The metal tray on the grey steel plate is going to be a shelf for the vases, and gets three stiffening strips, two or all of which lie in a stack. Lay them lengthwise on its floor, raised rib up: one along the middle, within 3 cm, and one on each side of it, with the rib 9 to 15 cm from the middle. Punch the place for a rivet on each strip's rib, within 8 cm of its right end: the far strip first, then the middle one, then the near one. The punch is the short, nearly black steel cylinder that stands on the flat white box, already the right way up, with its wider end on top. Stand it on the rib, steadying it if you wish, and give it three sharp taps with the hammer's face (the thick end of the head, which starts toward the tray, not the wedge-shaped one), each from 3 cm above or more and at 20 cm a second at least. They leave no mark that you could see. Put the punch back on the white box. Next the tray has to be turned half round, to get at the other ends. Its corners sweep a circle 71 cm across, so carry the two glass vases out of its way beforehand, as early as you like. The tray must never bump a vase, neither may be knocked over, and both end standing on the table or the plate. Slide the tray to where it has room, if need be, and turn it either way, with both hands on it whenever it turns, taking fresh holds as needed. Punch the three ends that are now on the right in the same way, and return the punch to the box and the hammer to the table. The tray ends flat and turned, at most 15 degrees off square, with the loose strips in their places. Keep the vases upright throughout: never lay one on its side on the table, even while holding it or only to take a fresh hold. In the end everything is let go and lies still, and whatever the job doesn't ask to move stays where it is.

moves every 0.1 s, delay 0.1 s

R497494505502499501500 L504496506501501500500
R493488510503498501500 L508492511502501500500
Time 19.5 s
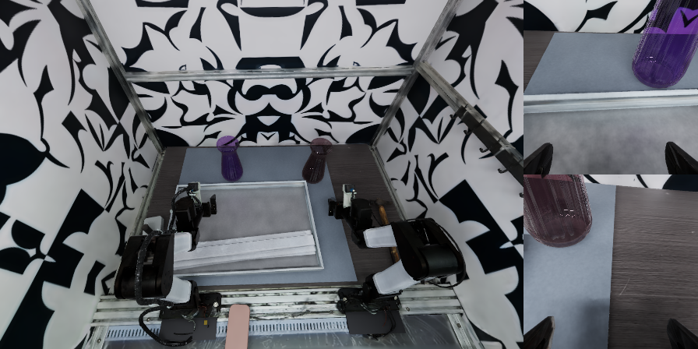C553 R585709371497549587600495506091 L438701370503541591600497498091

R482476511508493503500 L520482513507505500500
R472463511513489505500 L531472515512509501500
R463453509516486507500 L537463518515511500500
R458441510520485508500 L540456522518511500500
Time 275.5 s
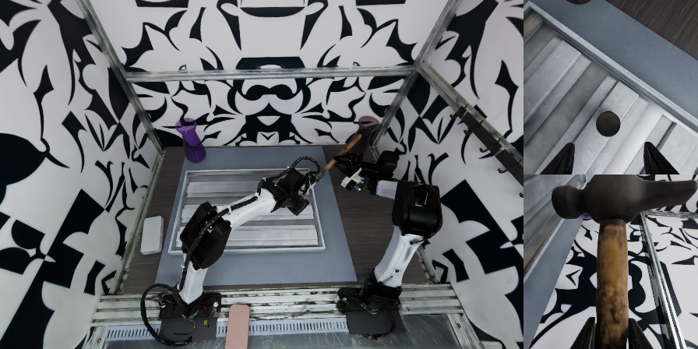C553 R573672396407502536496400496026 L539696360544582535562500422056

R505509501492495501490 L499536505495495507500
R503507498492496501490 L500527504497497505500
R502507496493496502490 L501510504500498502500
R501507494493497502490 L502499504
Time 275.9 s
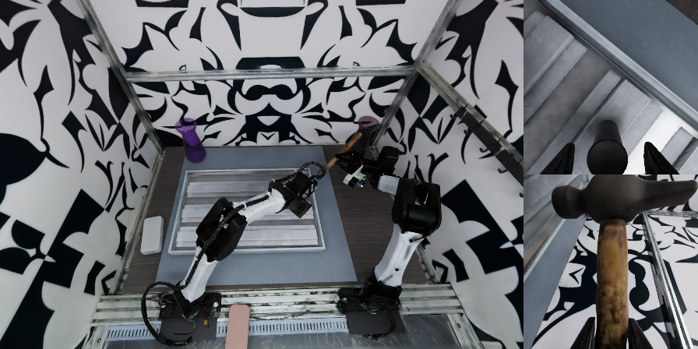C553 R575673398406504535495400498026 L540708361537587532565500424056

R500506493494497502490 L501496504
R500505493494497502490 L501496504
R500504494494497502490 L501496503
R500503494495497502490 L501496503
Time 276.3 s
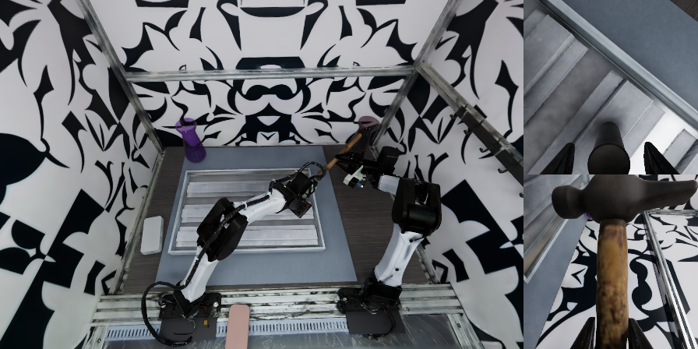C553 R575674398406504534496400500026 L540708362536587532566501425056

R500502495497497502490 L501498502
R500500497
R499500498
L500502499
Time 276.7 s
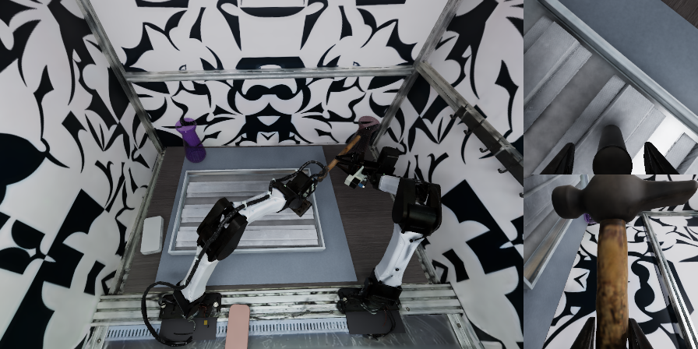C553 R575675397405504532497400503026 L541707363536587534567501425056

L500502498
L500501498
L500501498
L500501499
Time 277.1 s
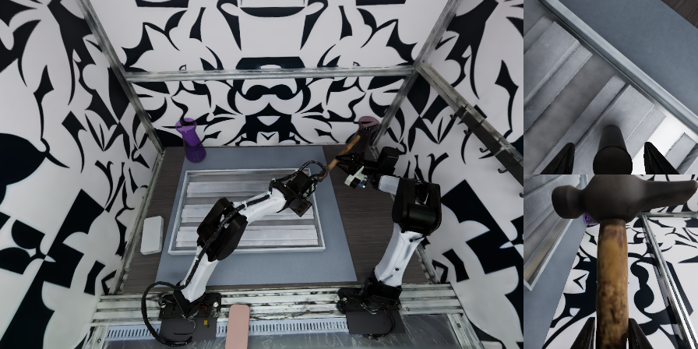C553 R575674397405503531498400503026 L541707363536587534567501425056

L499501499
hold
R500502500
R500502500
L499501499499500500460
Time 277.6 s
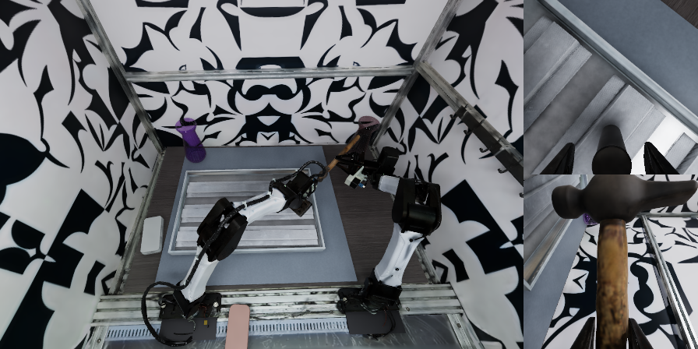C553 R575674397405503531498400502026 L541707363536587534567501425056

L499501499499500500460
L499502499499500500473
L499501499499500501487
L499501500500500501487
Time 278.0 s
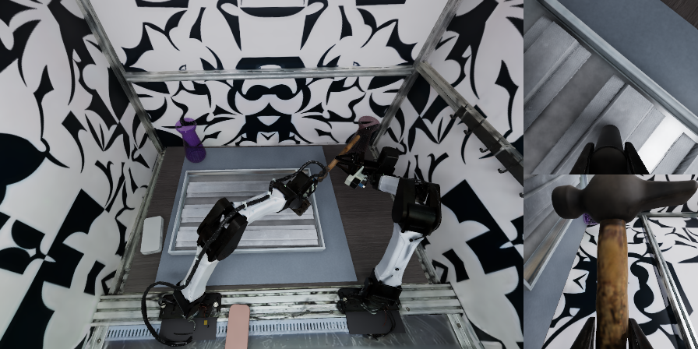C553 R575674397405503531498400503026 L541707363536587534566501425023

L499501500500500501487
L499493499
L499485499
L499473491499501500490
L501462485500502499490
L503462465502506498490
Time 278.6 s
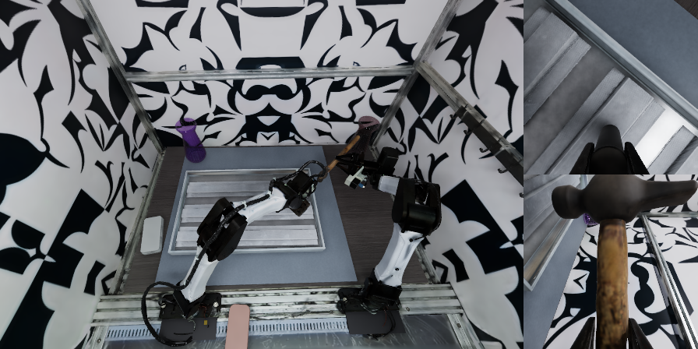C553 R575675397405503531498400503026 L539707361534589531566501425024

L504463447503510496490
L503465437504512495490
L504468440505512494490
L506478461505508493490
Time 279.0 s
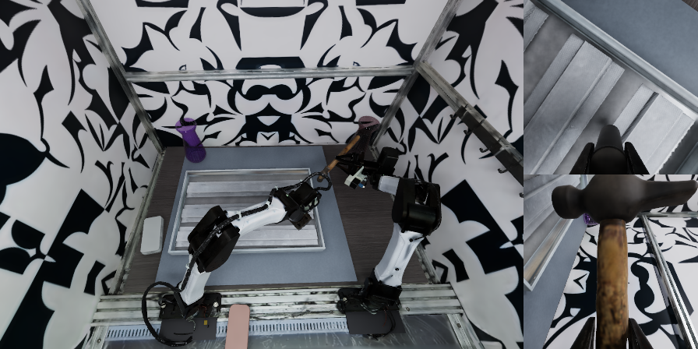C553 R575675397405503531498400503026 L538704346533591526560502420024

L507488477505505492490
L508496493505502492490
L508500502505500492490
L510496506505500491490
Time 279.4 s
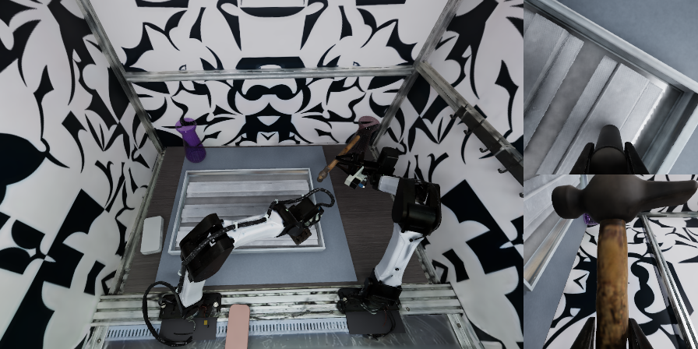C553 R575675397405503531498400503026 L538706333535591523552501415024

L508499506505500492490
L504499504503500494490
L502498502502500496490
hold
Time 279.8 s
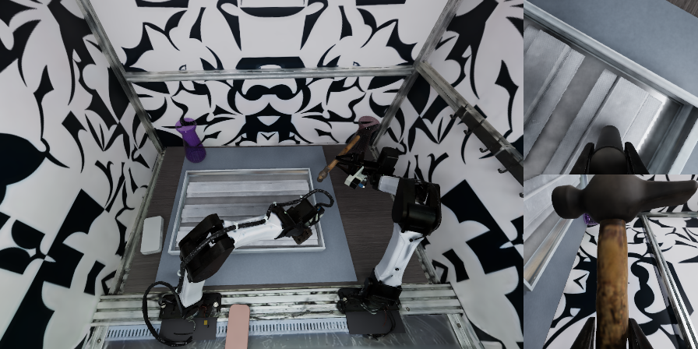C553 R575675397405503531498400503026 L540707334540588526552501415024

hold
L499498500
L499498500
L498499499
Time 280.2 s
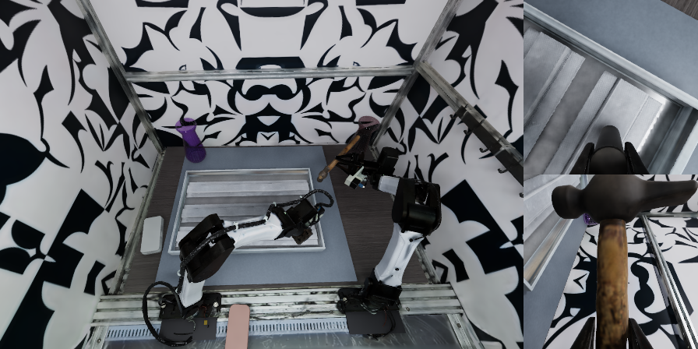C553 R575675397405503531498400503026 L541707334541587527552501415024

L498498499
L498498499
L498499499
L498499499
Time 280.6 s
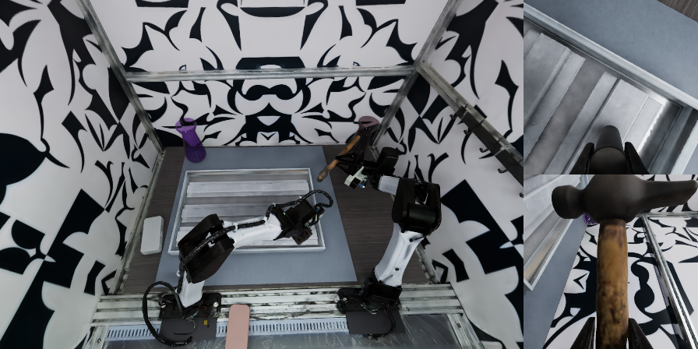C553 R575675397405503532498400503026 L541707334542587527552501415023

L499498499
L498499499
L499499499
R497501494 L499499499500500501529
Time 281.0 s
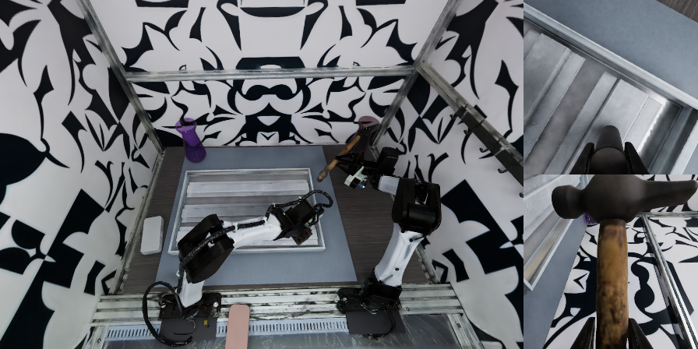C553 R575675397405503532498400503026 L540707334542587527552501415023

R495502488 L499499499500500501529
R489499473 L497489498500500500520
R484489462503500499490 L497479498
R480464452505500500490 L493463495502500497505
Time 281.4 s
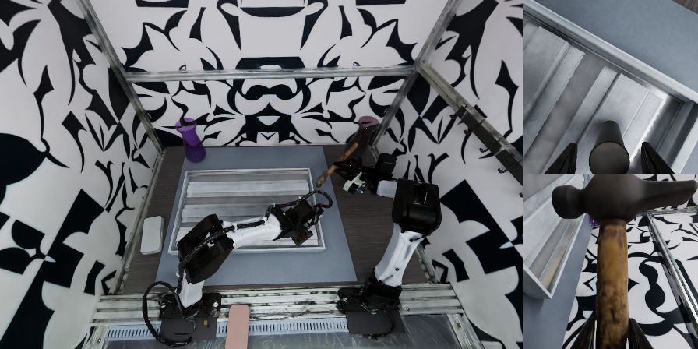C553 R574680394405504532499400509026 L539707333540588526552501415051

R477441448507499501490 L489451493503500496505
R476441446509498501490 L478462486505500493500
R476453445508498501490 L467480479506500491500
R477484446506499500490 L460500475506500492500
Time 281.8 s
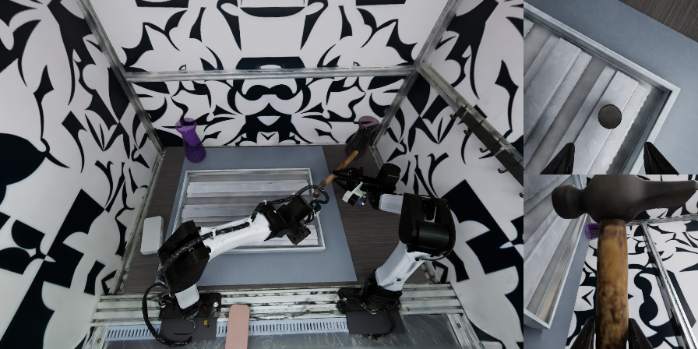C553 R567672374405503532500401511026 L533694330545585529553501415056

R477507448505500498490 L466505480506500491500
R480517456506501497490 L483497491507500489500
R484517465509502497490 L495491497508500489500
R490508478511502497490 L505489504507499491500
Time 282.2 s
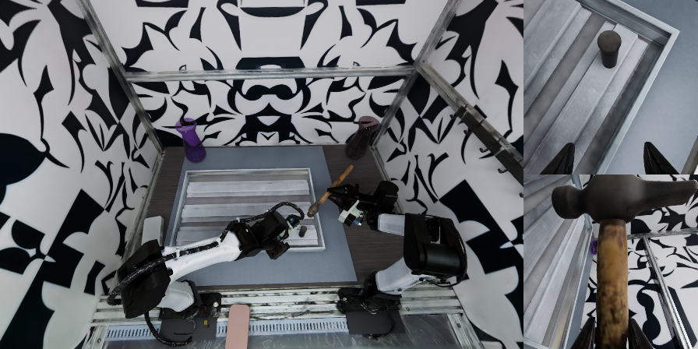C553 R559676356405504530500401513026 L518697320548582530553501415056

R493500486511502497490 L509491507505499493500
R496490495512502498490 L510493508504499495500
R498487498511502498490 L509495507503500496500
R499488500510501499490 L508496506503500497500
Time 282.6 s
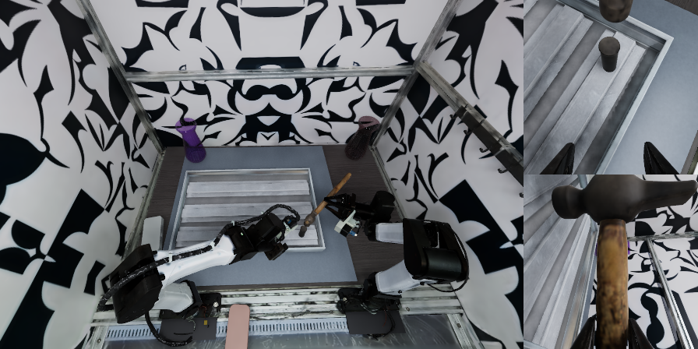C553 R557680351405505531499401511026 L518696320551579533553501415056

R499489500508501499490 L507496505503500497500
R499489500507500499490 L506497505502499498500
R499490500506500499490 L505499503
R499491500506500499490 L503501502
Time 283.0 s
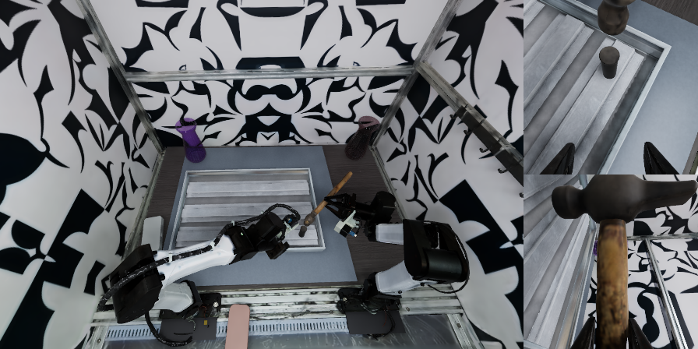C553 R557679351405504532498400508026 L519694321554577534553501415056

R499494501504500500490 L501502502
R499497501 L501501501
hold
hold
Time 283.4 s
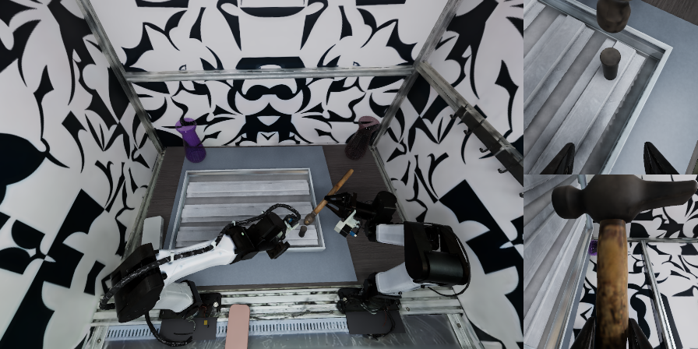C553 R557677351405503532497400502026 L519695321553577534553501415056

R500502501
R500503501
R500503501
R500503501
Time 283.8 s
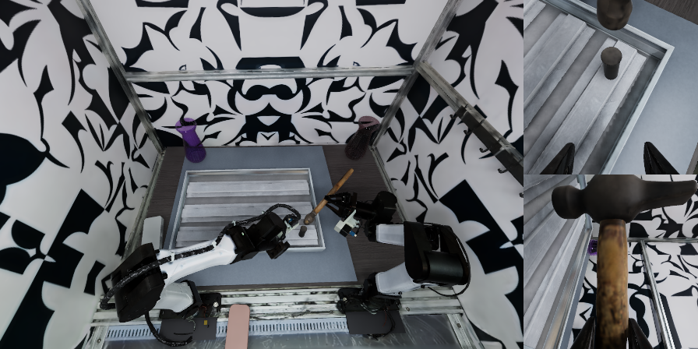C553 R557676351405503532498400502026 L519695321553578535553501415056

R500503500
R500502500
hold
hold
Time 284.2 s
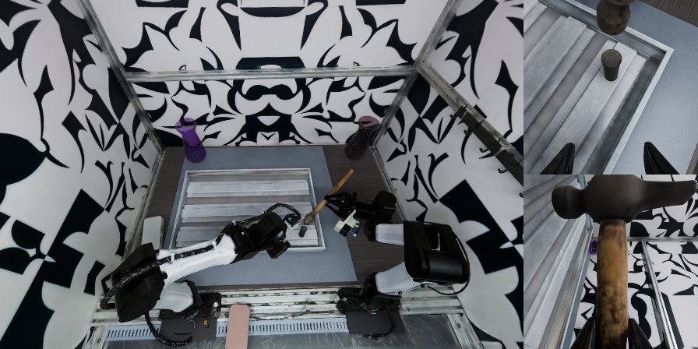C553 R557677351405503533498400503026 L520695322553577535553501416056

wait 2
R500537500
R500573500
R500529498
R500455497506500499490
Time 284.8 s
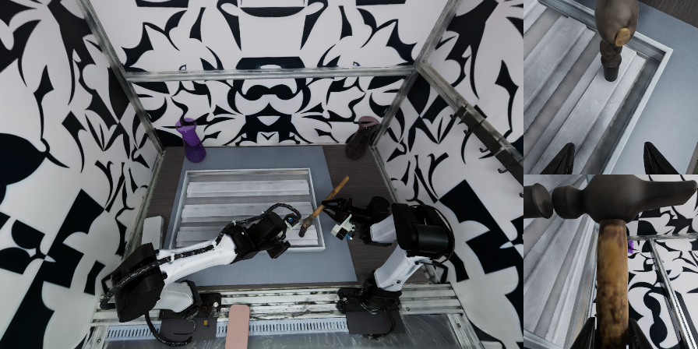C553 R557692352406505533500401514026 L520694322553577535553501415056

R499425497518499497474
R499449498512498498475
R500533500497498499475
R500590501488499500475
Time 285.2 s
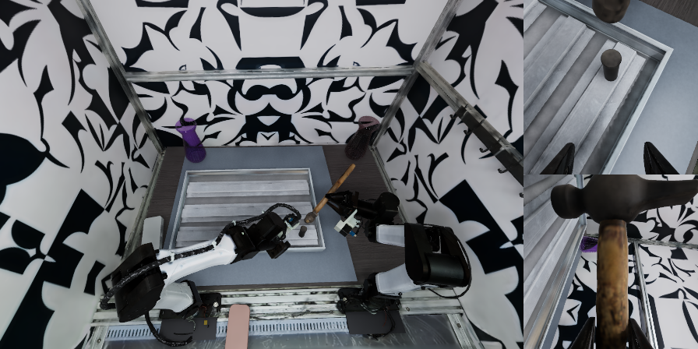C553 R557675351406501533497400495026 L520695322553577535553501415056

R500538498493499500490
R500457496504500499490
R499427497517499497474
R499449498512498498475
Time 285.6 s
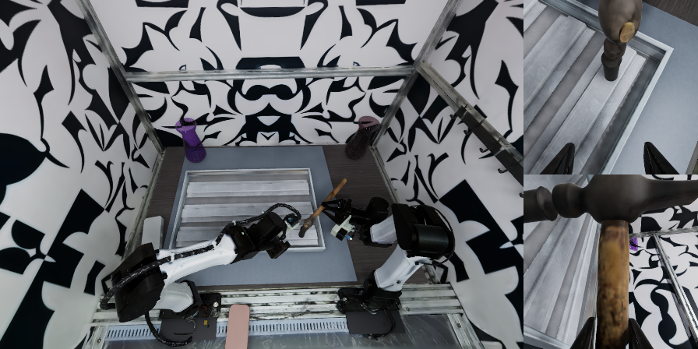C553 R557684351406504534498400507026 L520695322553577535553501415056

R500532501497498500475
R500589501488499501475
R500537498494499501490
R500456495504499499490
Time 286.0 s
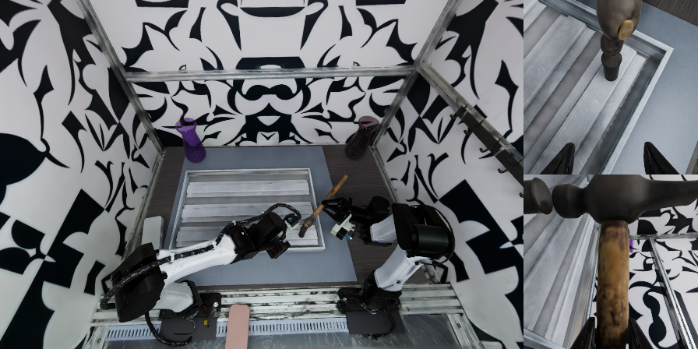C553 R557688352406504533498400507026 L520695322553577535553501415056

R499424497518498497473
R499447498513498498475
R500495500497498500475
R500516501488499501475
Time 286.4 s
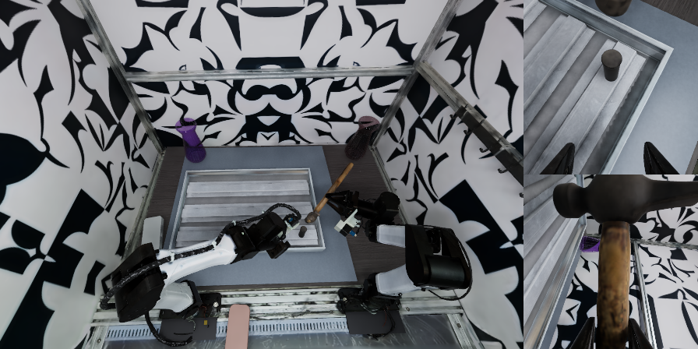C553 R557674351406501533497400495026 L520695322553577535553501415056

R500508499493499500490
R500501498
hold
R500496499
